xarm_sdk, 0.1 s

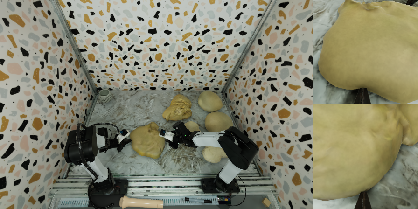R 263 -24 24, 27 56 -78, 94 -33 9, 0. L 268 226 15, 38 -78 -50, -87 -48 8, 0. Camera -127 62 878, 64 -2 -77, -1 -100 2
right.set_servo_cartesian([263.1, -24.1, 24.5, 173.4, -38.1, 74.6])
right.set_gripper_position(0)
left.set_servo_cartesian([268.5, 225.8, 14.8, 170.8, -59.5, -53.5])
left.set_gripper_position(0)

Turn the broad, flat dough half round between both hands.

right.set_servo_cartesian([248.0, 12.7, 66.2, 167.0, -45.5, 78.0])
left.set_servo_cartesian([282.8, 196.2, 41.0, 170.7, -70.2, -63.7])
